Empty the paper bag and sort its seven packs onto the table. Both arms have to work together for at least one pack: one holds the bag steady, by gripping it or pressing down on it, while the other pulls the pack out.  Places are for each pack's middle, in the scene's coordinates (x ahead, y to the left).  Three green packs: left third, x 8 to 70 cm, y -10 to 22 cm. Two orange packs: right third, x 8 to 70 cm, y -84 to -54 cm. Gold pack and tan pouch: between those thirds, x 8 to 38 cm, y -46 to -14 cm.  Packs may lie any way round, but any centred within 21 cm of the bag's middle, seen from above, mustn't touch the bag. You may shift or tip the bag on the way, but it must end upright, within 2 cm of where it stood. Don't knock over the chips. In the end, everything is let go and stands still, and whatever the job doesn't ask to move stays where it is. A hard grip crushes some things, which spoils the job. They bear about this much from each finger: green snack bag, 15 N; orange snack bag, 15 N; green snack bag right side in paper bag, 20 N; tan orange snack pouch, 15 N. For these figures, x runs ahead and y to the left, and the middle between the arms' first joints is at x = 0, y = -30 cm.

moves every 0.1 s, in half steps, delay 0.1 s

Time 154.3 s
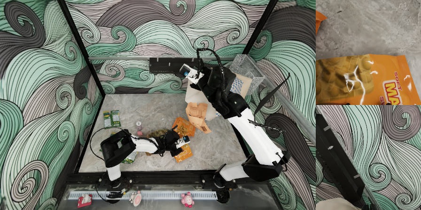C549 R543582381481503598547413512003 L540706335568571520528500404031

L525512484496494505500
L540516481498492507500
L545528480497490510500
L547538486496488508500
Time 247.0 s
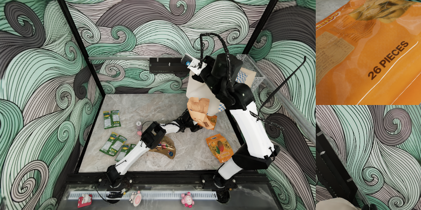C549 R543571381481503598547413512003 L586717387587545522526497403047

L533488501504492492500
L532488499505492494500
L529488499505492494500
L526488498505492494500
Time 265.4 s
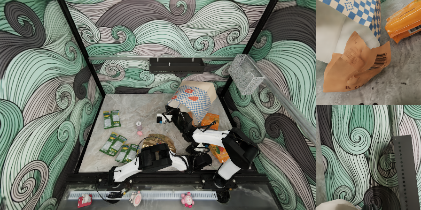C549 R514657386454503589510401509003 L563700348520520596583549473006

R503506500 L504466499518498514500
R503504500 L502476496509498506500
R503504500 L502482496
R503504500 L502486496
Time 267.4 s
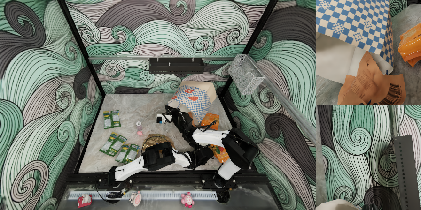C549 R514657386454503588510401509003 L567694358513509599581556484006

R503502500 L518528534499504506500
R503502500 L518526529499506506500
R503504500 L514528519498506507500
R503502500 L507530522498506507500
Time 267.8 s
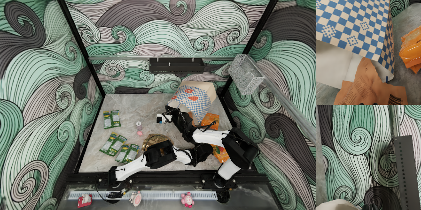C549 R514657386454503588510401509003 L570696362512509599581557485006

R503502500 L505528524498504507500
R503502500 L508530524498504507500
R503502500 L508530524499504506500
R504502502 L508532521499504508500
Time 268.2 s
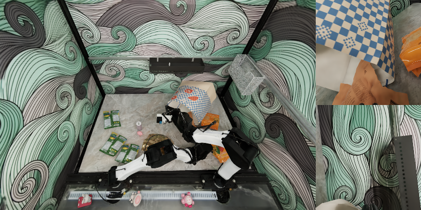C549 R514657386454503588510401509003 L570696365512509599581556485006

R504502502 L507532520499504508500
L506526515499504506500
L504524512498506504500
L503522508498506504500
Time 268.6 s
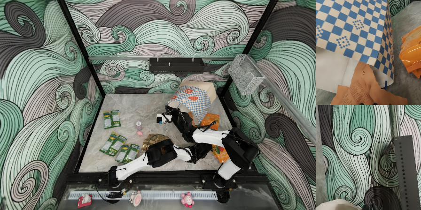C549 R514657386453503588510401509003 L571698367512509599580557485006

L502522506498504504500
L502520506
L502520506
L501520504
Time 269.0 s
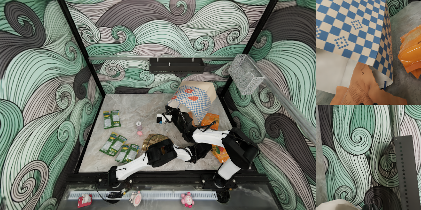C549 R514657386453503588510401509003 L571698368513510599580558484006

L501516504
L501508502
hold
hold
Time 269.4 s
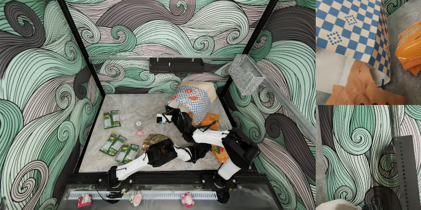C549 R514658386453504588510401509003 L571700368514510598579558483006

hold
L500508500495500496500
L500514500491500491500
L499518498489500488500
L499522498486500488500
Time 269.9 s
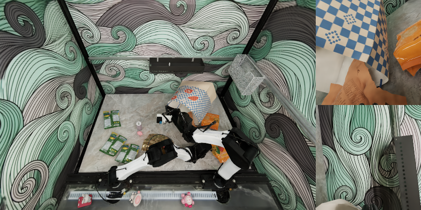C549 R514658386453504588510401509003 L572701368515511598581556482006

L498524497483500487500
L496522498485500489500
L496518498485500486500
L495520496483500487500
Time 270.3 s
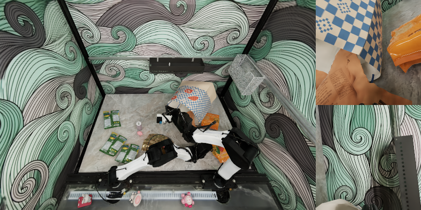C549 R514658386453504588510401509003 L572704368516516597585548478006

L493522498483500490500
L500500500500500500500
L500500500500500500500
hold
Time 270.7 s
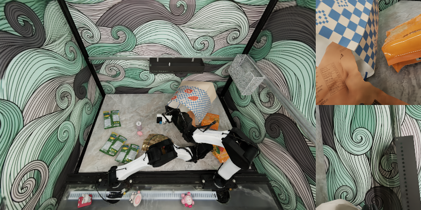C549 R514658386453504588510401510003 L574705367519518597588541476006

hold
hold
hold
L497506500495498496500
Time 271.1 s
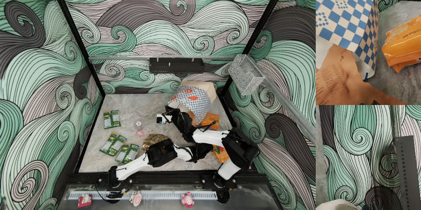C549 R514658386453504588509401510003 L574705367519518597588542476006

L499514498491498491500
L498516497490498493500
L498522497487498492500
L496526495485498493500
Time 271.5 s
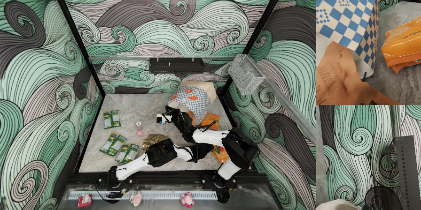C549 R514658386453504588509401510003 L574705367519519596590536475006

L496526495485498496500
L495530494485498496500
L492534493483498497500
L492534493483500497500
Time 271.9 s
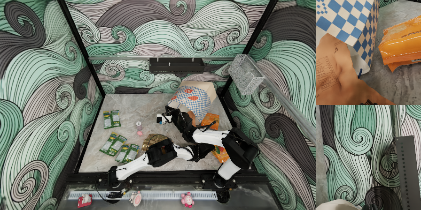C549 R514658386453504588509401510003 L575706367519523595592529474006

R501496502 L491538491484500499500
R502496503 L489540491483498500500
R502494503 L487536492484498502500
R504492502 L485536493485496503500
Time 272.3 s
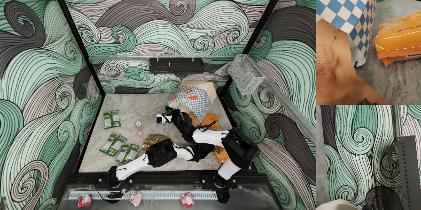C549 R514659386453505588509401510003 L576708366521527594594522473006

R503492500 L484542492485498503500
R503492500 L486542491485498506500
R503492500 L485548489485500506500
R503492500 L485552486483500507500
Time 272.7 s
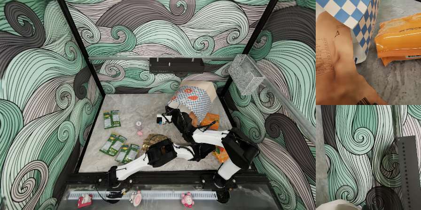C549 R514659386453505588509401510003 L576709366521529593595515474006

R503492500 L485554486483502510500
R503492500 L485558483481502511500
R503492500 L484562482481504511500
R504492502 L484564482481504511500
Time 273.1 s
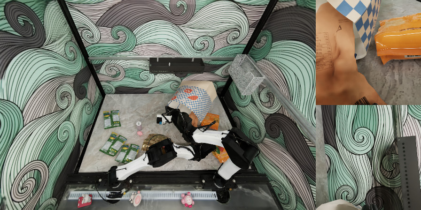C549 R514659386453505588508401510003 L576710365521532592596509475006

R503492500 L483566480481504511500
R501490502 L479566481481502511500
R501490502 L481556484484500509500
R500490500 L482550486488500511500
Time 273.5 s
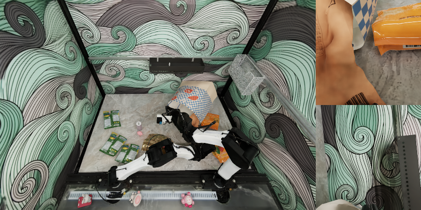C549 R514659386454505589508401510003 L576713364523537590596506473006

R500492500 L482548486489502513500
R498492501 L482548486489502515500
R497492500 L482548486490504517500
R497492500 L483548487490504517500
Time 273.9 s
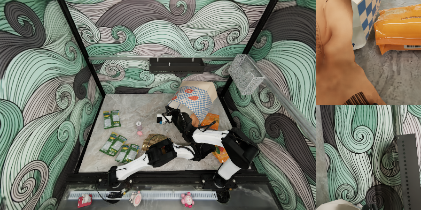C549 R515659386455505589509401510003 L576713364523537590597503475006

R497492500 L483546487491504519500
R497492500 L483546487491504519500
R497492500 L483544487491504519500
R497494500 L483546487491504519500
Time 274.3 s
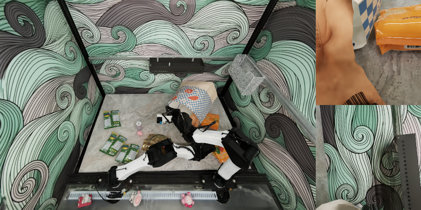C549 R515659386455505589509401510003 L576713364523537590597502475006

R497494500 L483544487491504519500
R497494500 L483544487493504520500
R497494500 L483544487493504520500
R497494500 L483544487493504520500
R497494500 L483544487493504520500
R498494501 L483544487493504520500
R500494500 L483544487493504520500
R500494500 L483544487493504520500
R500494500 L483544487493504520500
R500494500 L483544487493504520500
R500494500 L483544487493504520500
R500494500 L483544487493504520500
R500494500 L483544487493504520500
R500494500 L483544487493504520500
R500496500 L483544487493504520500
R500496500 L483544487493504520500
R499496498 L478544477493506520500
R499496498 L472544468493508520500
R499496498 L468544459493508520500
R497496500 L461544457491508521500
R499496498 L462542448491510521500
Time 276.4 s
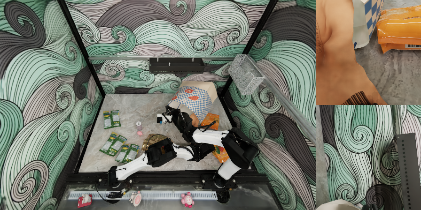C549 R515659386455505589510401510003 L575713363524537590597500474006

R500496500 L460544442490512524500
R499496498 L459544433492514523500
R500496500 L459542426491514521500
R500496500 L467542438493512520500
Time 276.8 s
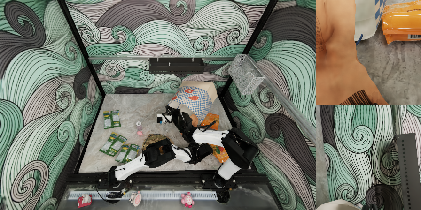C549 R515659386455505589510401510003 L570713358525538589596501472006

L469540441493514520500
R500496500 L469542444493514520500
R500496500 L468540439493514520500
R500496500 L474540447493514520500
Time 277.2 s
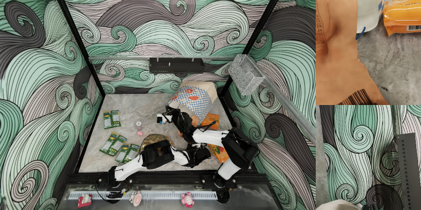C549 R515659386455505589510401510003 L567713353527538589596501470006

L478540449493514520500
L479538451493514520500
L478538449491514521500
L479538448491514521500
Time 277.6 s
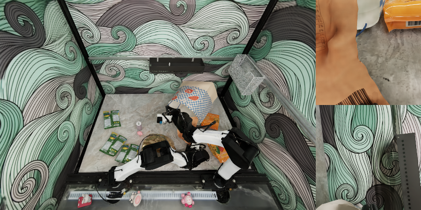C549 R515659386455505589510401510003 L565713351528537588595501469006

L479536448493514520500
L478536449493514520500
L480536455493512520500
L483536463493512520500
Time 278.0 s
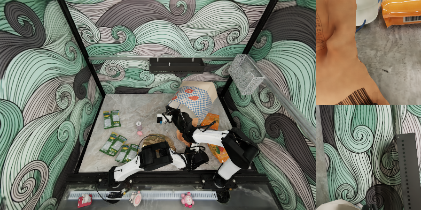C549 R515659386455505589510401510003 L564713348530538588595501467006

L485536466493510520500
L486534468493510520500
L485534469493510520500
L500500500500500500500
hold
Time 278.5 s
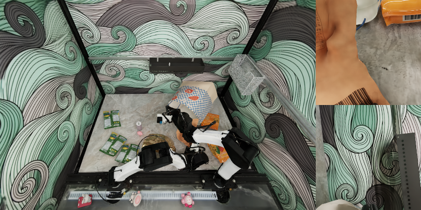C549 R515659386455505589510401510003 L564713347530538588595500467006

hold
L502502493
L502502493
L502502496
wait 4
L501520494496506508500
L499536491492512516500
L496538478493526518500
L493538460491540519500
L490538443490550517500
L489538431491558519500
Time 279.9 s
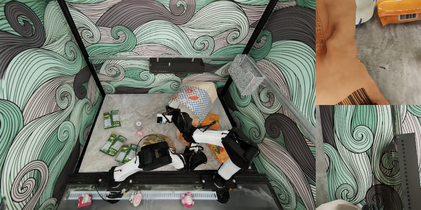C549 R515659386455505589510401510003 L564713346536538585592500461006

R494476499497502502498 L489538424493560520500
R489454498495506504498 L488540419494562519500
R486432498492508503498 L487540418494564522500
R488416497494510505498 L486540416494564522500
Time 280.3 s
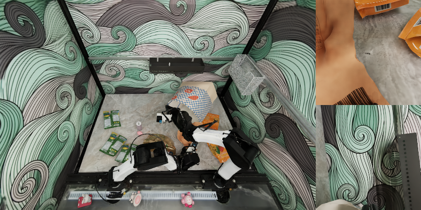C549 R514657387455507589510401513003 L562713340554539574581501441006

R492410496495512504498 L482542414494564522500
R499416498494514505498 L478542415495564521500
R513420511488518507498 L478542419495560521500
R523420518484520509498 L477540425495556521500
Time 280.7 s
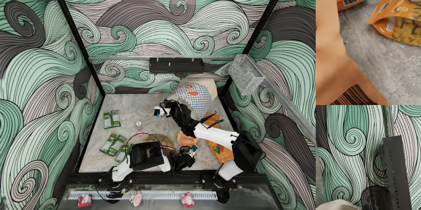C549 R511643387457509590514402516003 L561713331570541558563502422006

R529426519483520510498 L476542433495548521500
R538428522482518513498 L478528449494536519500
R552430527481520511498 L482514461494524519500
R556432529481520511498 L484504472494516519500
